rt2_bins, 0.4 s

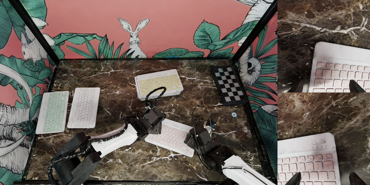R 228 -225 42, 50 -2 -86, -44 -86 -24, 67. L 300 -24 46, 40 -29 -87, -17 -95 24, 66. Camera 38 31 865, 48 2 -88, 0 -100 -2

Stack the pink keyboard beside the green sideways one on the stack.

0 129 127 117 128 128 129 69 129 129 116 128 128 126 70
